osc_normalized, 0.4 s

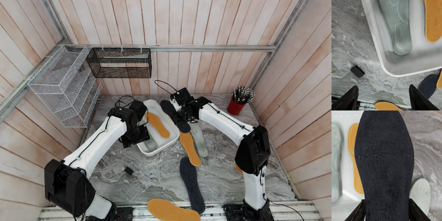R 436 -15 147, 44 23 -87, 47 -88 0, 61. L 284 187 160, 12 -4 -99, 33 -94 8, 75. Camera -51 61 801, 63 -1 -77, -2 -100 0

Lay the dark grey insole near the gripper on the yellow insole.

[0.025, 0.285, 0.014, 0.044, -0.048, 0.039, 0.56, 0.000, 0.000, 0.000, 0.000, 0.000, 0.000, -0.57]
